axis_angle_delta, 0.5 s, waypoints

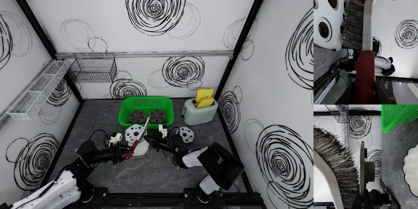R 243 -1 181, 36 93 1, -2 1 -100, 6. L 147 65 227, 21 -98 -5, 7 -3 100, 31. Camera -148 -69 882, 67 1 -74, 0 -100 -1

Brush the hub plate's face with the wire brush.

right position: -0.1 0.0 0.1; rotation: 0.43 -0.55 0.72 0.7; gripper: 0.0
left position: 1.6 6.4 -1.5; rotation: 0.04 0.57 0.82 9.5; gripper: 0.0
